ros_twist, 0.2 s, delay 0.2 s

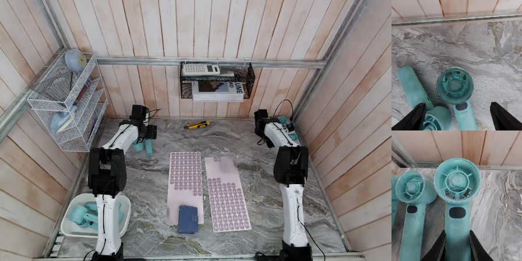R 545 -418 53, 18 -71 -68, -98 -14 -11, 31. L 579 269 79, 56 1 -83, -4 -100 -4, 80. Camera -93 48 896, 64 -3 -76, -2 -100 3

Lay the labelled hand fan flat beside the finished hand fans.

right_twist: {linear: {x: 0.006, y: 0.001, z: -0.011}, angular: {x: 0.00, y: 0.00, z: 0.00}}
right_gripper: {position: 0.000}
left_twist: {linear: {x: 0.000, y: 0.001, z: -0.002}, angular: {x: 0.00, y: 0.00, z: 0.00}}
left_gripper: {position: 0.080}
